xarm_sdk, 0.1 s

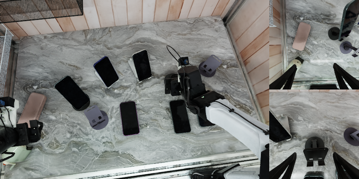R 408 -216 78, 65 -1 -76, -2 -100 0, 93. L 271 363 173, 41 0 -91, 0 -100 0, 93. Camera 151 2 771, 33 -4 -94, -13 -99 -1
right.set_servo_cartesian([408.2, -215.8, 78.4, 179.8, -40.9, -0.8])
right.set_gripper_position(846)
left.set_servo_cartesian([271.4, 362.8, 173.0, -179.9, -24.4, -0.3])
left.set_gripper_position(848)

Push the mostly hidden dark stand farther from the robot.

right.set_servo_cartesian([417.8, -217.5, 70.4, 179.8, -39.9, -1.2])
right.set_gripper_position(850)
left.set_servo_cartesian([271.5, 362.7, 173.0, -179.9, -24.4, -0.3])
left.set_gripper_position(849)
